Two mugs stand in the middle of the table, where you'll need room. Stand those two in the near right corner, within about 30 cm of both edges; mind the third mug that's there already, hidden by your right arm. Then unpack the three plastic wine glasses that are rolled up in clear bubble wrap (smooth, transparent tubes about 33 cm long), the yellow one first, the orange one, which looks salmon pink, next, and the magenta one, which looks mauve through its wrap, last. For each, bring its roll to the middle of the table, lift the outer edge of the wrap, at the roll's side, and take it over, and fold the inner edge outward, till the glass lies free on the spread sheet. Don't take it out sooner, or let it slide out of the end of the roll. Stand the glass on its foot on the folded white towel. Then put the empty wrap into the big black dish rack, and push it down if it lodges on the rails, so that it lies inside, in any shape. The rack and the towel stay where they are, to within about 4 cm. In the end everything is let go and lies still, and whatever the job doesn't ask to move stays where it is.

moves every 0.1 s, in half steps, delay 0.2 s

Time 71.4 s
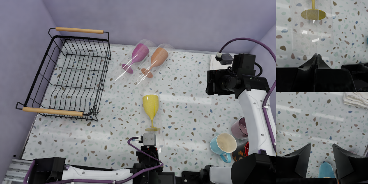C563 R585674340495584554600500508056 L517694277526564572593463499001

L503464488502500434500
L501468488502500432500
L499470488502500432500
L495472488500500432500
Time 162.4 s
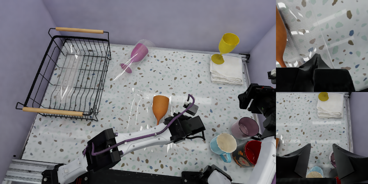C563 R607653324508552585600500490052 L547706307523583550588504453000

R436530480474506504500 L451408515
R443532473470512505500 L431434510
R445532471470516503500 L414464506
R431536470464516503500 L396480505496504504500
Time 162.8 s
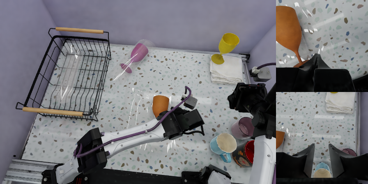C563 R595658324503561579600501495037 L542692310526581553589501455000

R443524475472514503500 L425472511
R451524474470518503500 L437464516505502489540
R451530474470520503500 L441466515509502485540
R437534474466518503500 L425478513511500487540
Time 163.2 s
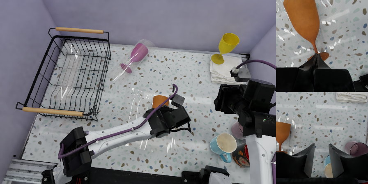C563 R583663321502572569600502495037 L528692311521583552590505456006

R448528477472514503500 L441476517511500487519
R452526476470516501500 L448476525519496484515
R452526476470518501500 L451480531524494482508
R436528476466516499500 L434492530531490485500
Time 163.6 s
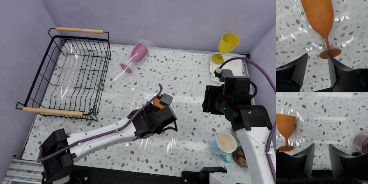C563 R573668319502581558600503493037 L518691311522581555590504457055

R448524477472514501500 L447486531527490486500
R449526474472516499500 L449480539531488483500
R449526473472516499500 L449478541532486481500
R435528474468516499500 L433488538535484483500
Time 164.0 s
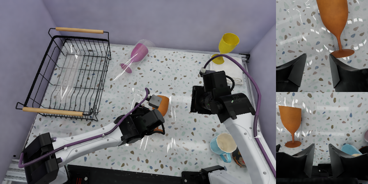C563 R562673318501589546600503491037 L509692313522574563592505461056

R445524475472512499500 L445486535531488485500
R449524474472514497500 L449482537533488483500
R447522473470514497500 L447482539533486483500
R431526472468512499500 L431488538535484483500
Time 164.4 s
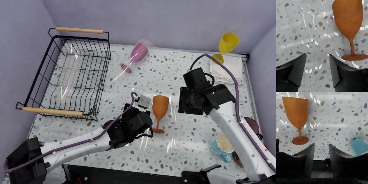C563 R550678316501595532599503488037 L499694317521564574595505469056

R447522475472510499500 L445484533531486485500
R447526469470510499500 L445480533533486485500
R443522467468510499500 L447480533533488483500
R433522468466508501500 L435486532533486485500
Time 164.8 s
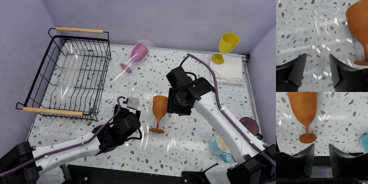C563 R541682315502598521599501486037 L491695319518556581597505475056

R439522467468506501500 L441484532531486485500
R461526467474508498500 L466478525525492488500
R477524470480508498500 L488476517519496490500
R484524473484506497500 L493478513513498493500
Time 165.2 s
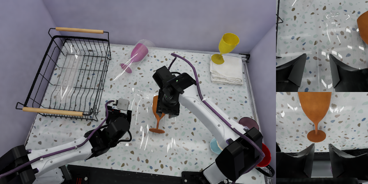C563 R531687313500600509599501485037 L482696322515546587598504481056

R488524477486504497500 L493484507509498493500
R490524479486504497500 L490490505506500495500
R492524481488504497500 L488492503
R494524480488502495500 L490494503
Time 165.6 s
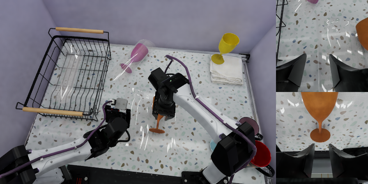C563 R527689312499600504598502483037 L482694324515542589598502482056

R496524480488502495500 L494496501
R496526478488502495500
R498522480489502495500
R502518480489502495500
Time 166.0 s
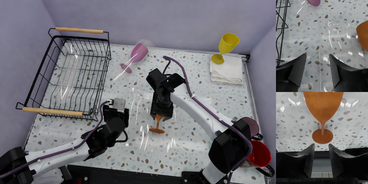C563 R526691312498600502598502482037 L481693324516540590598501483056

R506516477489502493500
R508514477489502493500
R510512477491502493500
R510512477491500493500
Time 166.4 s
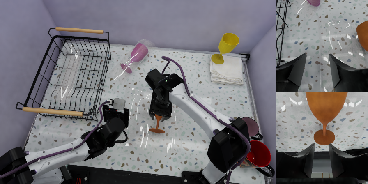C563 R525692313498600502598503482037 L481693324516540590598501482056

R510510477491500493500
R509506483493500495500
R509504487493500495500
R507502491
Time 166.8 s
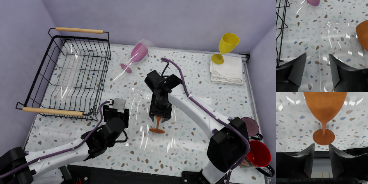C563 R525693311499600500598501482037 L481693324516541590598501482056

R505502493
R504500498
hold
hold
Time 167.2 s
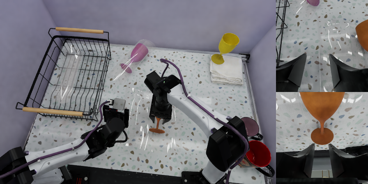C563 R526694310501600498598499482037 L481693324516541590598501482056

R500498504
R500498504
R500498504
R500498504
R500498504
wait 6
R500522502492500503500
R502542504486500503500
R502558502480498504500
R500554500480498506500
R498548498487498507500
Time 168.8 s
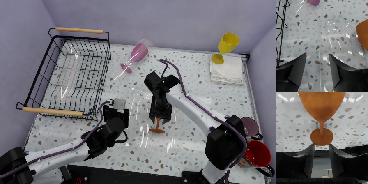C563 R526697310502600494598497482037 L481693324516541590598501482056

R495538494493498509500
R493536495497498508500
R496534496497500506500
R494532499
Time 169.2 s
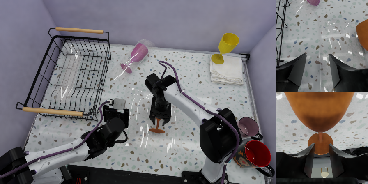C563 R527703309502599489599496483037 L481693324516541590598501482056

R494532499
R496532496
R495532494
R496526496
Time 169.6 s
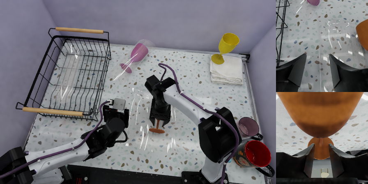C563 R527706309501599489599497483037 L481693324516541590598501482056

R494520497
R494516497
R496512496
R495512494
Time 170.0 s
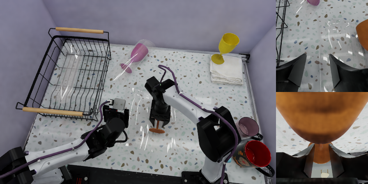C563 R527708310501599490599497483037 L481693324516541590598501482056

R497512494
R497510494
R498508496
R500504498
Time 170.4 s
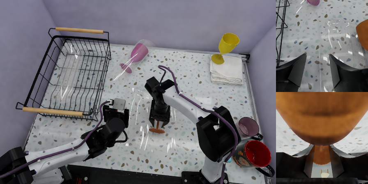C563 R526709309500599489599498483037 L481693324516541590598501482056

R502504498
R502502496
R501502494
R501502494
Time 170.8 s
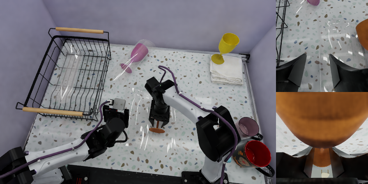C563 R526709310499599490599499483037 L481693324516541590598501482056

R501502492
R501502492498500500464
R501502492498500500464
R501500492498500500476
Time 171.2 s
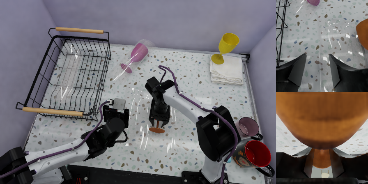C563 R526709310499600490599499483017 L481693324516541590598501482056

R499500494496498500493
R499500494496500500493
R499500494496500500493
R504454498512500495493
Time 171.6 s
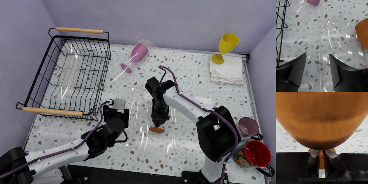C563 R526709310499600490599499483008 L481693324516541590598501482056

R506408501525502492493
R528396518535504489493
R548388540547506488493
R551404556547506488493
R564432568547508486493
R579452575543508484493
